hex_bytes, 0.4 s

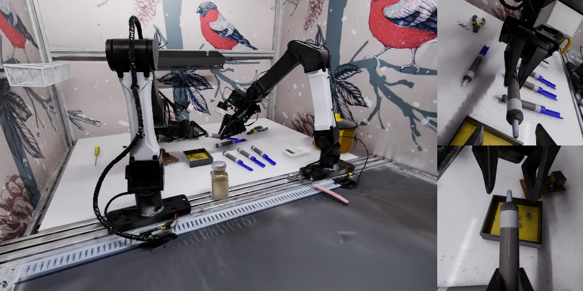R 12 303 874, -70 57 -43, -53 0 85, 18. L -73 278 829, 81 32 49, 59 -38 -72, 50. Camera 390, 0 37 93, 100 0 0

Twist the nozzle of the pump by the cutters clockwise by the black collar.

800800800800800800FFF7FB8128558008008008D2
